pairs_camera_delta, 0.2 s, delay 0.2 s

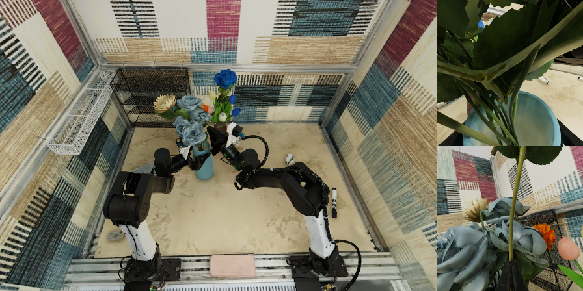R -33 -62 785, -66 -76 -1, 55 -48 68, 3. L -70 15 878, 81 -46 36, 58 62 -52, 77. Camera 884, 0 -62 -78

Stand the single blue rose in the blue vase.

R: position x=-1 y=+18 z=+23 rotation rx=-0.4 ry=+2.3 rz=-0.4 grip=-3 | L: position x=+0 y=+0 z=+0 rotation rx=+0.1 ry=+0.0 rz=+0.1 grip=-42
